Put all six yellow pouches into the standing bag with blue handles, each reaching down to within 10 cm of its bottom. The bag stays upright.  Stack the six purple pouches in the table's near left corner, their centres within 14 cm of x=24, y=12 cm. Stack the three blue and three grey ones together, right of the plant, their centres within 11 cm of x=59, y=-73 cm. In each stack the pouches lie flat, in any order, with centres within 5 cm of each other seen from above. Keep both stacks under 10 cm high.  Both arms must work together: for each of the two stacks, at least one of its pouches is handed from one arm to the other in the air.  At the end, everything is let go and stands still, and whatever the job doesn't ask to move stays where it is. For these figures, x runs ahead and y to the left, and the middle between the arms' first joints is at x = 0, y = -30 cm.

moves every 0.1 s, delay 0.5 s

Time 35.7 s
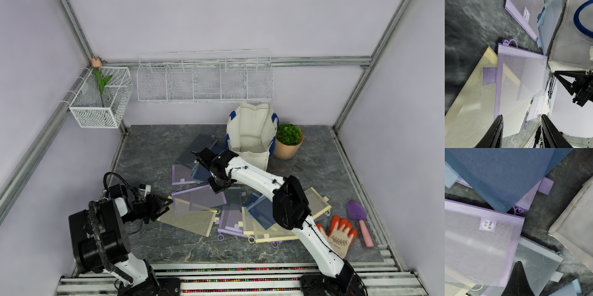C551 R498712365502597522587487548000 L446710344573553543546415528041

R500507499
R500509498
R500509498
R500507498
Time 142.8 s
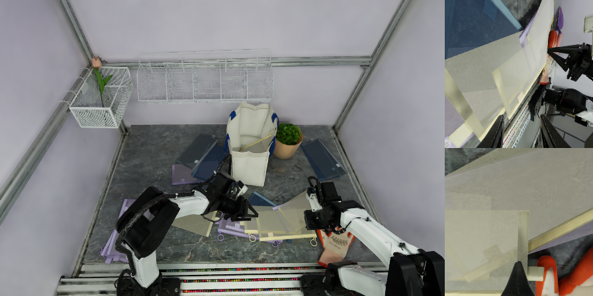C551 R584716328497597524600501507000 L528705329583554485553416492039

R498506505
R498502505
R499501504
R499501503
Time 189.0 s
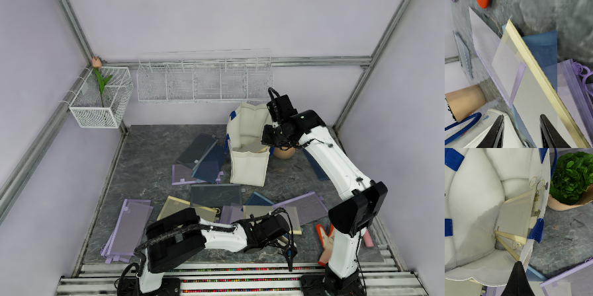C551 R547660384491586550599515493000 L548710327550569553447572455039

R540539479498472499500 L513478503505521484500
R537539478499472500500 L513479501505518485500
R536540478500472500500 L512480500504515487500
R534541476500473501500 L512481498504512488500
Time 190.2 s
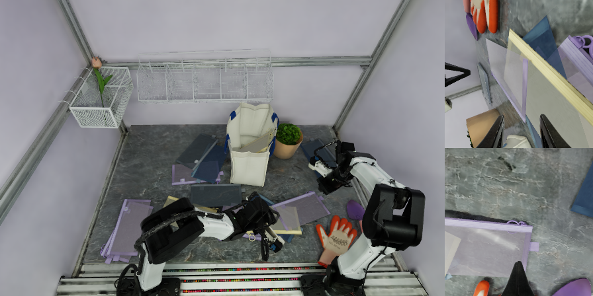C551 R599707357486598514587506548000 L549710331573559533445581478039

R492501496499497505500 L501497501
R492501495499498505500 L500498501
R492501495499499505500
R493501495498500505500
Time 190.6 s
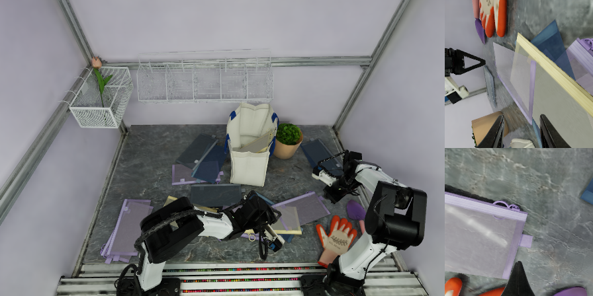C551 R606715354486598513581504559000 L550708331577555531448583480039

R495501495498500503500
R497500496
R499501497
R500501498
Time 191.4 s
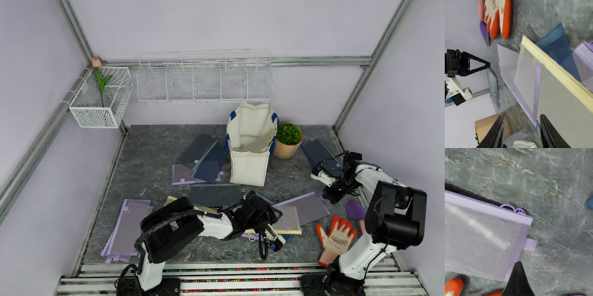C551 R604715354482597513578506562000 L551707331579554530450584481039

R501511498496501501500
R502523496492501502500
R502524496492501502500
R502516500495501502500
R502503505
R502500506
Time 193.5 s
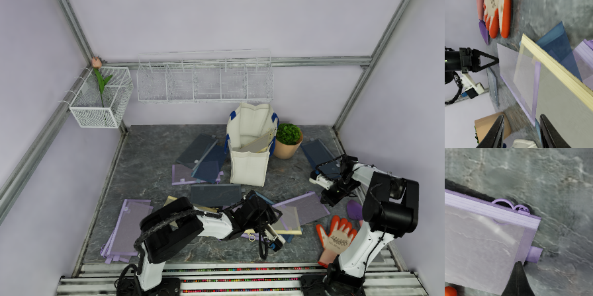C551 R604723352478597503579516560000 L551707331578554531450584481039

R499511496
R499511496
R499511496
R499511496 L502506502
R499511496 L504512504
R499511496 L505518506
R499511496 L507524508
R499511496 L506523506
R499511496 L505515504
R499511496 L505507503
R499511496 L505505503
R499511496 L505506502
R499511496 L504507502
R499511496 L503507501
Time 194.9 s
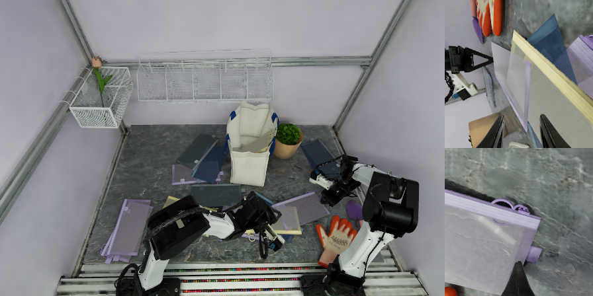C551 R604723352477597503579516560000 L551712333578555531449584480039

R499511496 L501506500
R499511496 L501503499
R499511496
R499511496
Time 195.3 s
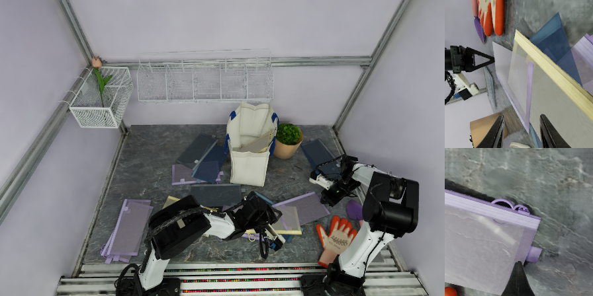C551 R604723352477597503579516560000 L552712333578554532450584480039

R499511496
R499511496
R499511496
R499511496
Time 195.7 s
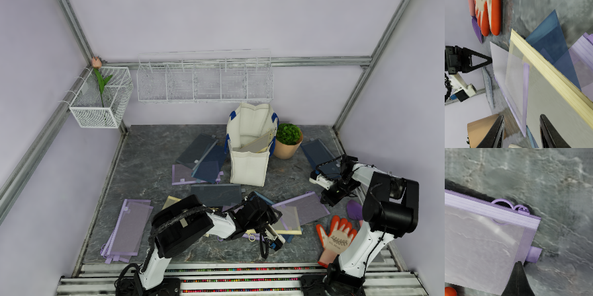C551 R604723352477597503579516560000 L552713333578554531450584480039

R499511496 L499502499
R499511496 L499503499
R499511496 L500503499
R499511496 L501502500
R499511496 L503501501
R499511496 L506499502
R499511496 L512499504
R499511496 L517500505
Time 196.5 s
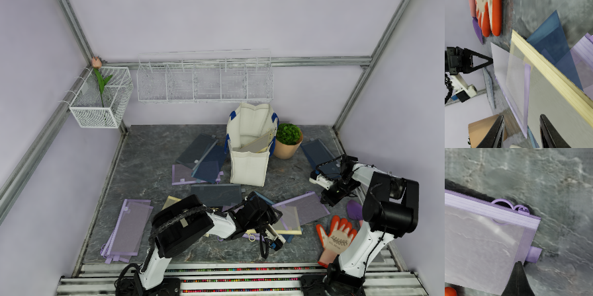C551 R604723352477597503579516560000 L553713333579554531450584481039

R499511496 L519502505
R499511496 L517504505
R499511495 L510504501498500503500
R499511495 L505504498498500503500
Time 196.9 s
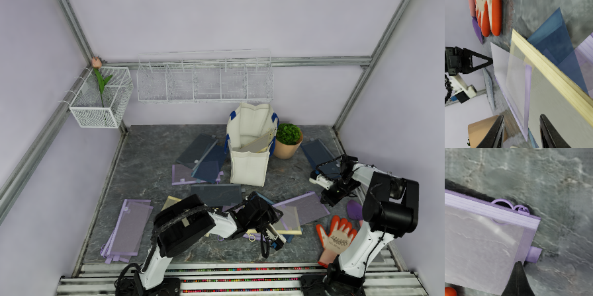C551 R604723352477597503579516560000 L554713334579553531450585481039

R498511495 L500504496
R498511495 L500504495
R498511495 L500504495
R499511495 L501497496500500499482
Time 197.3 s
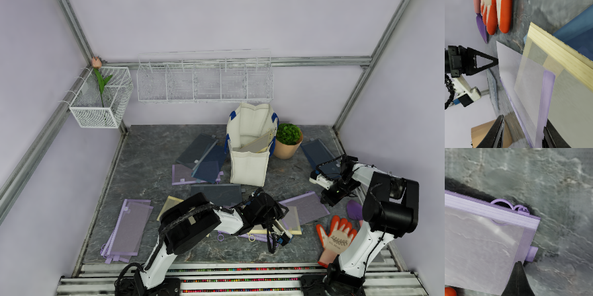C551 R604723353477597504579516560000 L560713338579552532451585482039

R499511495 L502490496501500496482
R500500497 L503479498503499491476
R500490498 L504470499505499487485
R506477501 L504466499505499486486
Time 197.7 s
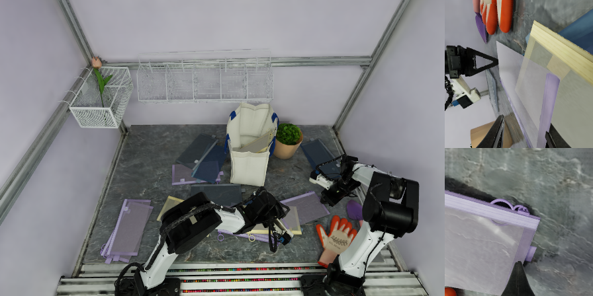C551 R604723353477597504579516560000 L561713338579553531451585481039

R510465502 L502466499504500487492
R515459503 L498475497502500493495
R518458500 L494489495
R508467491497503502540 L496476496
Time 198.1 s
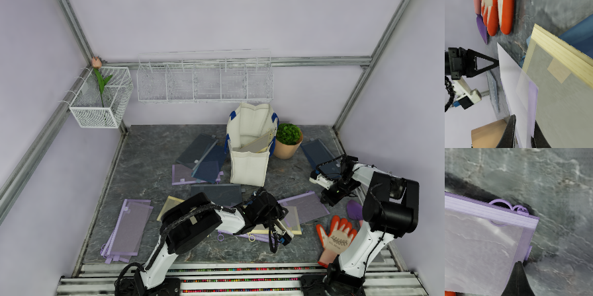C551 R604723353477597504579516560000 L561712338580551532453586482011

R498475483496508505540 L497463497
R489483477496512507528 L476451484500493500498
R485481477498515509500 L456442472501486503498
R483480479500517509500 L437445460500480505498
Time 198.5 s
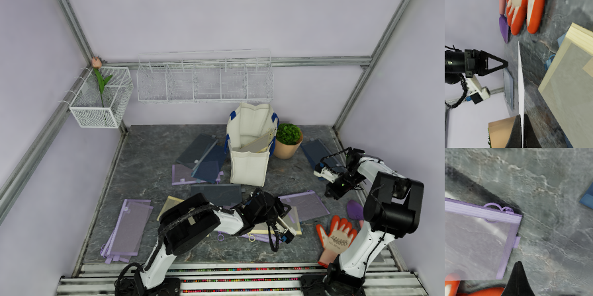C551 R608714357478597506579515559000 L563705339585540534462592486003

R483481481500518510500 L428455459499475506498
R481485482500519510500 L420473467498470507498
R480487482500519511500 L412488473496466508498
R479489482499519511500 L405497483497461508498
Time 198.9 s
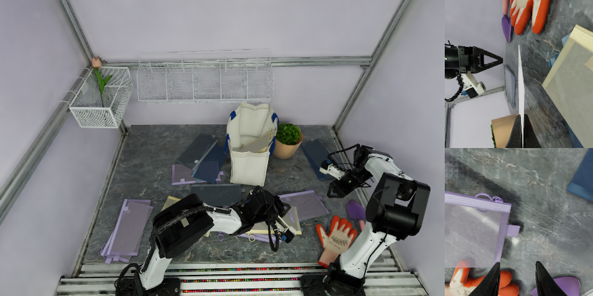C551 R610709354474597504582520553041 L560698336584542536461591485003

R479490485500519511500 L399500491498458507498
R479492486500519511500 L395504504500455505498
R479493486500519511500 L392509512502453505498
R479493486501519511500 L392512520504452504498
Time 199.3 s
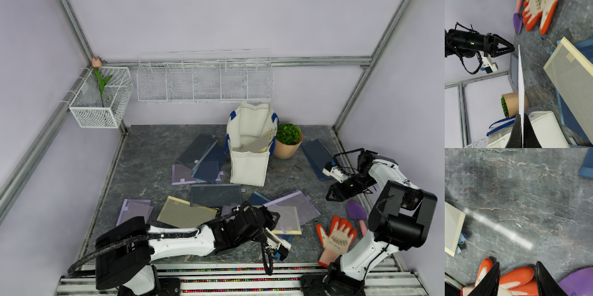C551 R605706348467594508588528539041 L542680320576543549462590480003

R479494487501518511500 L395512522507452504498
R479495487500518511500 L398511524509453503498
R479495488500518511500 L400509523511454502498
R479496488500518511500 L401507522513455502498
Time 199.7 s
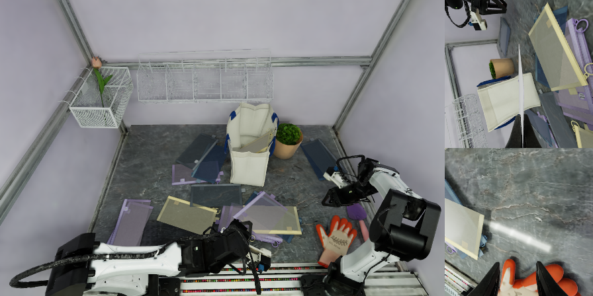C551 R599705342459591511590538523041 L516677313554548569468588465003

R479496487500518512500 L403505520515455501498
R480497488500518512500 L407504515515457502498
R480498488500518512500 L410504510515458502498
R481499488500517512500 L415504503514460502498
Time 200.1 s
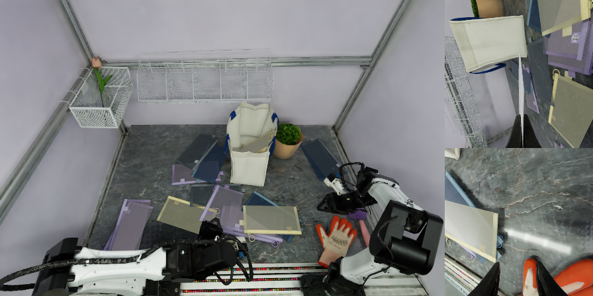C551 R593706337452586516588548507041 L490681319518548586482588455002

R481499488500517513500 L418504498514461502498
R482499489500517513500 L424508490512462502498
R482500489499517513500 L428511485511462501498
R484500490500515512500 L439514479508466500498
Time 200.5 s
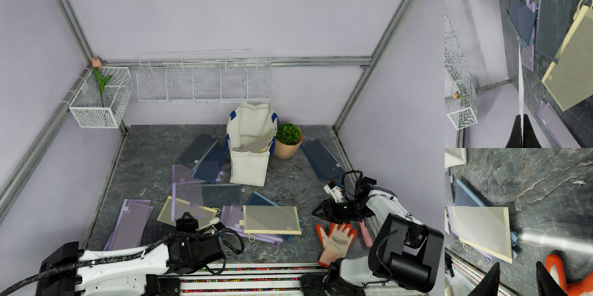C551 R587707331446581522582557491041 L464685325478541588501591458002

R486500491500514512500 L448516475507469499498
R489500494500512510500 L462515475504476498498
R491499496501510508500 L470513476502480499498
R494497500502506505500 L479505482501488500498
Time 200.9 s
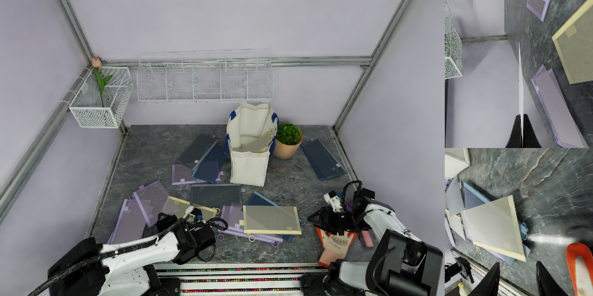C551 R581709325441576528572565476041 L441690325442536573518593468002

R497497501502504503500 L485500487500493502498
R499497502502502502500 L487496490499497504498
R499498501 L488495491498498505498
R499498501 L488494492498499506498
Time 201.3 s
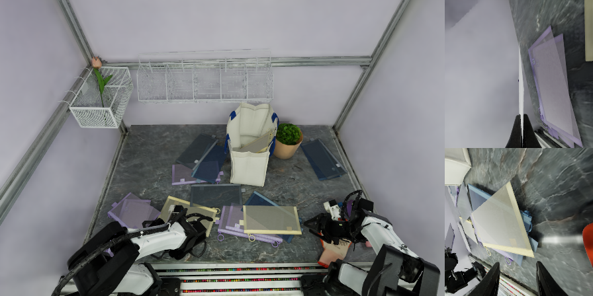C551 R577710322437570534561571466041 L428697320423536552529593480002

R498498501 L489494492498499506498
R498499500 L490494493498500506498
L493494496498501505498
L496495499499501503498
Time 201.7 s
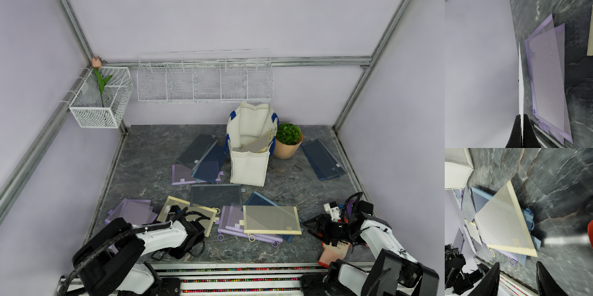C551 R576710321437568536558573463041 L426699319420538547535592484002

L499496501
L500497502
L501498502
L501499501
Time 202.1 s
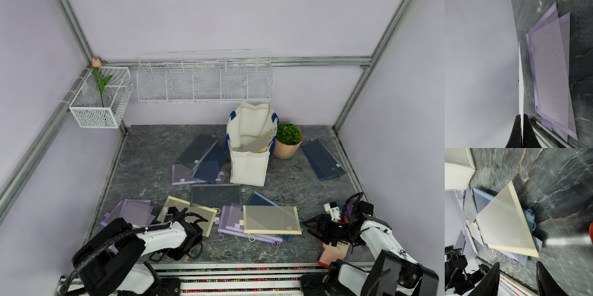C551 R576710321436568537557574464041 L424699316419536545532593483002

hold
hold
hold
L494510500
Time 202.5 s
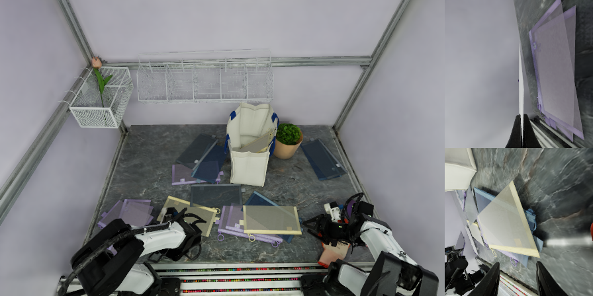C551 R576709321436567538557574464041 L423698316418535545530594483002

L487520498
L489521499
L497517503
L505511508503502497540
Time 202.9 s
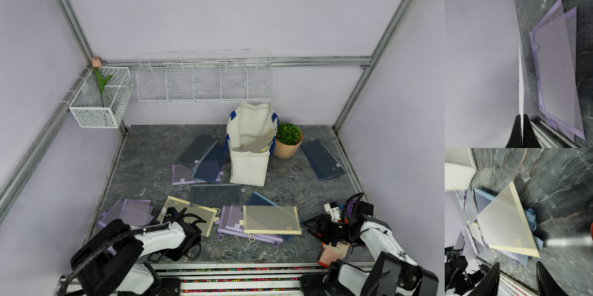C551 R576709321436567538557574464041 L423698316418535546530594483002

L504509506502501497540
L503515503498500492526
L503522501494500487500
L504530500492500480500
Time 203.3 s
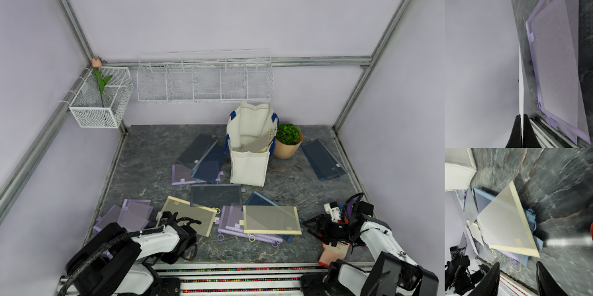C551 R576709321436567538557574464041 L419702314417535544529594480002

L507535501489500477500
L519530498488502478500
L530522495489503481500
L537515490491503482500
